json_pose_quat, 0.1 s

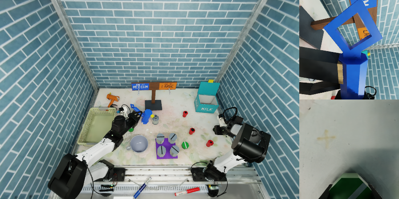R 299 -464 14, 49 -1 -87, -2 -100 0, 46. L 316 116 208, 78 -60 -17, 1 -25 97, 23. Camera -128 61 883, 64 -1 -77, 0 -100 1
{"right": {"position": [0.299, -0.464, 0.014], "rotation": [0.003, 0.967, -0.011, 0.254], "gripper": 0.046}, "left": {"position": [0.316, 0.116, 0.208], "rotation": [0.548, 0.715, 0.271, 0.340], "gripper": 0.023}}

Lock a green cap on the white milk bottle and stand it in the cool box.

{"right": {"position": [0.298, -0.451, 0.038], "rotation": [-0.015, 0.968, -0.007, 0.250], "gripper": 0.000}, "left": {"position": [0.283, 0.137, 0.202], "rotation": [0.567, 0.744, 0.208, 0.285], "gripper": 0.000}}
